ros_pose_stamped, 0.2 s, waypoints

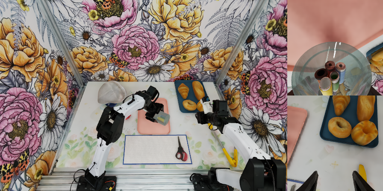R 339 -295 140, 66 11 -75, 17 -99 0, 59. L 369 -46 79, -3 -54 -84, 79 -53 31, 79. Camera -131 53 886, 65 0 -76, 0 -100 -1
right_pose: {position: {x: 0.3392, y: -0.2949, z: 0.1395}, orientation: {x: -0.931, y: -0.078, z: -0.355, w: 0.030}}
right_gripper: {position: 0.0589}
left_pose: {position: {x: 0.3686, y: -0.0463, z: 0.0793}, orientation: {x: 0.865, y: 0.416, z: -0.136, w: 0.246}}
left_gripper: {position: 0.0789}

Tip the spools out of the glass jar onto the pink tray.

right_pose: {position: {x: 0.3392, y: -0.2949, z: 0.1394}, orientation: {x: -0.931, y: -0.078, z: -0.355, w: 0.030}}
right_gripper: {position: 0.0596}
left_pose: {position: {x: 0.3619, y: -0.0494, z: 0.0794}, orientation: {x: 0.845, y: 0.406, z: -0.218, w: 0.270}}
left_gripper: {position: 0.0688}
